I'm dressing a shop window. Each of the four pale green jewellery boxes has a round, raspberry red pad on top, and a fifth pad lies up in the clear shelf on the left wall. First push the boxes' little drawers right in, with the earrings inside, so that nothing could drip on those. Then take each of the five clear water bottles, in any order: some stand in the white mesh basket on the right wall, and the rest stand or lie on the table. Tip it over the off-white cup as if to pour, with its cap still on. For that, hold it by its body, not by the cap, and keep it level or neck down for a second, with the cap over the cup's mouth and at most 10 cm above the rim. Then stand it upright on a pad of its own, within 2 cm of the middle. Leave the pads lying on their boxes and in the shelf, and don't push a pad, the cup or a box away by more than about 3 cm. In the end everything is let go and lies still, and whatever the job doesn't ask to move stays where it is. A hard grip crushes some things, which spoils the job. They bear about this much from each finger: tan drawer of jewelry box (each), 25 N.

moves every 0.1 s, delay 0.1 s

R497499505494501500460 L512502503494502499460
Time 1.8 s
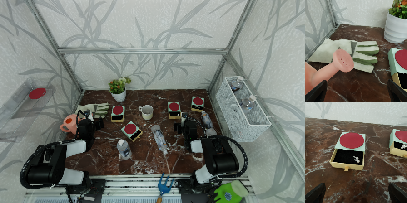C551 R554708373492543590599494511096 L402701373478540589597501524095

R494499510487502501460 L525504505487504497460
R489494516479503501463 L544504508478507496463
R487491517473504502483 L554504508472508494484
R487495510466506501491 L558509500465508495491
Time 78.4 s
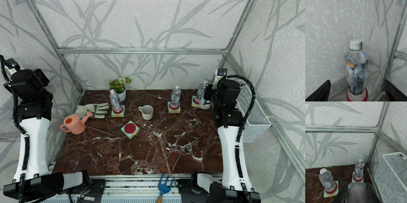C551 R576625370512530595599493490029 L361598362422501562562500578084

R468561502495471502490
R470564500496472502490
R472565499496473502490
R475562498498475502490
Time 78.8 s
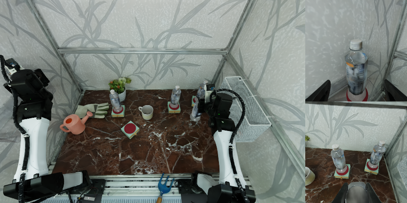C551 R570652370488542590599498514029 L361598362422501562562500578084

R478557499500478502490
R484546501503484501490
R488538503504489500490
R492523504505493500490
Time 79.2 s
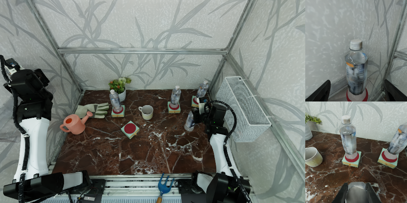C551 R566673368473546584596502529029 L361598362422501562562500578084

R495512505506495500490
R496505505505496500490
R497506504503497500490
R497506502
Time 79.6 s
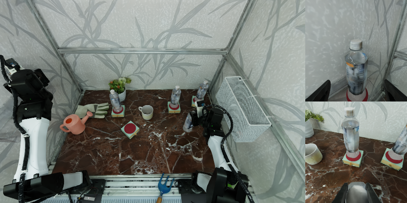C551 R565676369471542586595500532029 L361598362422501562562500578084

R497506500
R497506499
R497506499
R497506499
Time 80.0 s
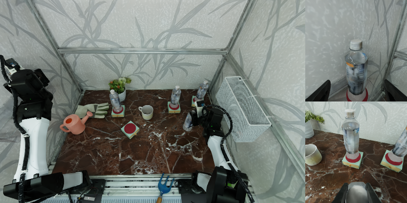C551 R565676370471541586595499532029 L361598362422501562562500578084

R497506499
R497506499
R497506498
R498506498
R498506498
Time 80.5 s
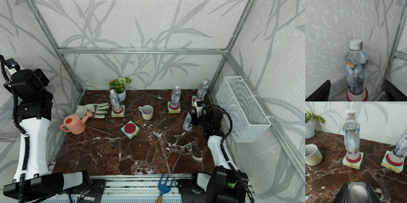C551 R565676370470541586594498533029 L361598362422501562562500578084

R498506498
R499506498
R499506498
R499506498498500501540
R499506498498500501540
R500505498498501501540
R501493501502501500513
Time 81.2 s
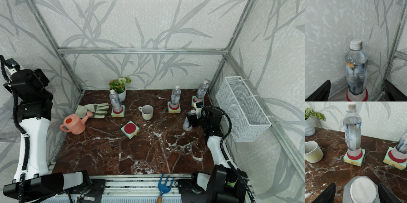C551 R564681368469545584594502534070 L361598362422501562562500578084

R502486503504501499508
R502486503504501499500
R502486503504501499500
R502487503504501499500
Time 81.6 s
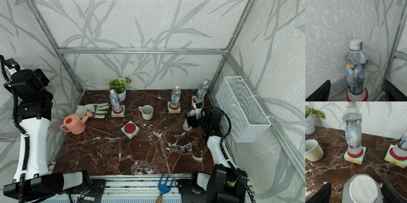C551 R564680368469545584594502534078 L361598362422501562562500578084

R502488503504501499500
R503499501508500501517
R504510499512500503517
R503525499515500505510
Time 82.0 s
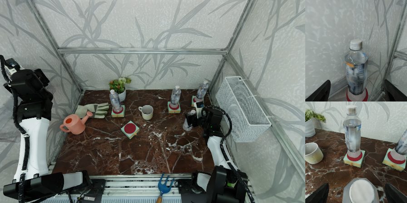C551 R565679369470539587594500533094 L361598362422501562562500578084

R500534501517499506500
R498526509516498504500
R497516513515498503500
R497500513515499501500
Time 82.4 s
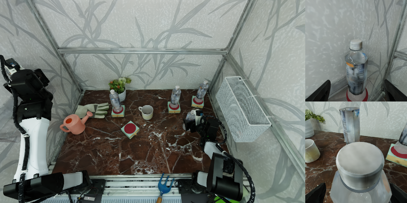C551 R565693370468531590595503532094 L361598362422501562562500578084

R497497509513499500500
R497499503508499500500
R496501500504499500500
R495504498
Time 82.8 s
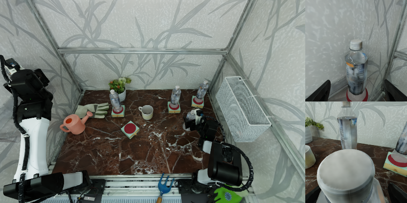C551 R566690373469520593595499532094 L361598362422501562562500578084

R495508496
R495510496
R496511496
R497511496
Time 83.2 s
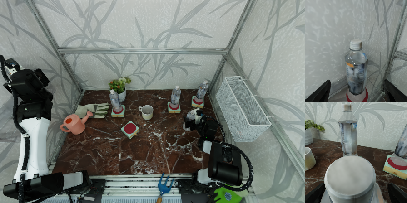C551 R565690373469519593595498532094 L361598362422501562562500578084

R498508498
R498504499
hold
hold
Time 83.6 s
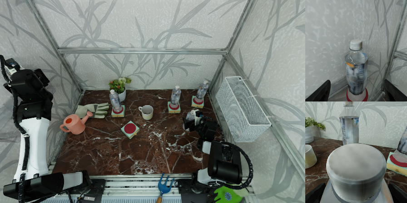C551 R565692372468521593594499533094 L361598362422501562562500578084

hold
hold
R500501499500500500460
R501501500500500500460
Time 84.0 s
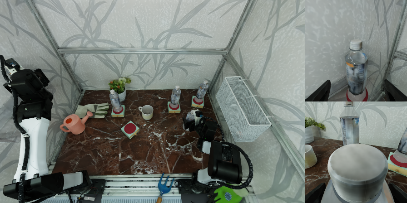C551 R565692372468521593594499533077 L361598362422501562562500578084

R501500500500500500460
R501500500500500500460
R501500500500500500460
R501500500500500500460
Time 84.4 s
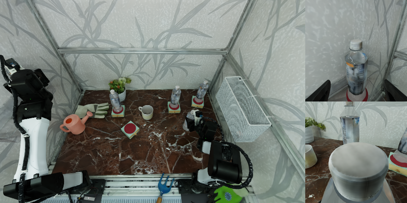C551 R565692372468520593594499533052 L361598362422501562562500578084

R501500500500500500460
R500490500
R499480500
R479474505494499512490
R461469512489498523490
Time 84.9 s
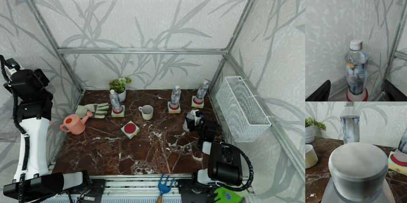C551 R564689372467521592594502533052 L361598362422501562562500578084

R439478517482498535490
R433490517475500542490
R431497517471502546490
R432499519468504548490
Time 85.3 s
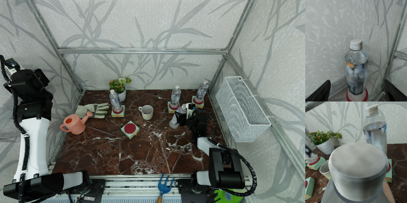C551 R539684376450523584583540538052 L361598362422501562562500578084

R432497520469505547490
R431492521470506547490
R431490521471506547490
R430486522473506547490
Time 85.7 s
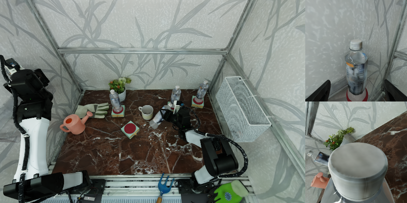C551 R514687380439527575556581516052 L361598362422501562562500578084

R429483523474507546490
R428480523476506546490
R435478521479506543490
R443479520481506540490
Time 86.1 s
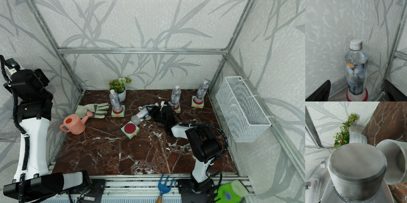C551 R489689385431522569519597489052 L361598362422501562562500578084

R459479516485506532490
R470479514490506526490
R485479511495505517490
R493481510500505511490
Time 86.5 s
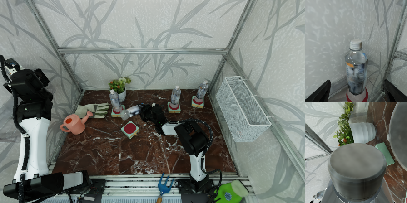C551 R477688387429516569494596472052 L361598362422501562562500578084

R498483508502504507490
R499484507503503504490
R498486506504502503490
R498486506504502503490
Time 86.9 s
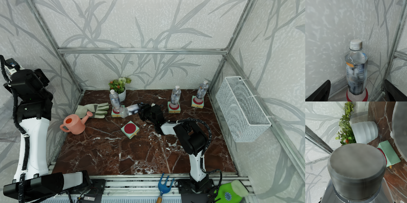C551 R477687388430514570490595471052 L361598362422501562562500578084

R498488505504502502490
R499493503503501501490
R499497501
hold
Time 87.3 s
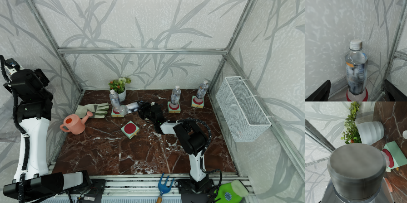C551 R476683389431510571487596474052 L361598362422501562562500578084

hold
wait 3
R496496495507498492490
R492491490515497485490
R487484482525494474490
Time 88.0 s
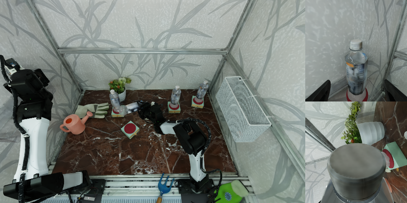C551 R475684389430510571492597479052 L361598362422501562562500578084

R484477476533493467490
R485469473539492462490
R486464472543491459490
R488467473545492458490
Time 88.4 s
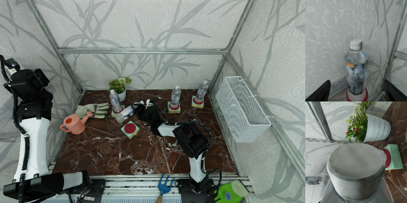C551 R468678381426510567525596513052 L361598362422501562562500578084

R489473473545492456490
R490477473544492456490
R491477473544492455490
R492480474544492456490
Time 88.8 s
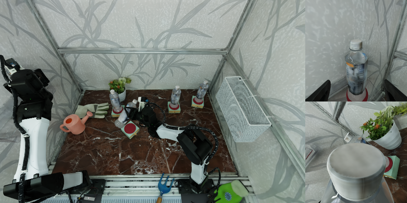C551 R462672373424513563555565553052 L361598362422501562562500578084

R493484475544492456490
R496502481538493461490
R499518486532494466490
R503522493521497476490
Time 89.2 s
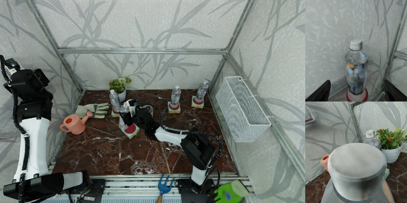C551 R458669366423517561564516575052 L361598362422501562562500578084

R506525496512499484490
R505520498506500491490
R505515498502500495490
R504511498
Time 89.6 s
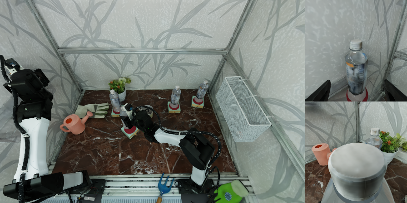C551 R459674366424520562564500577052 L361598362422501562562500578084

R504508498
R504508498
R504509498
R503507498
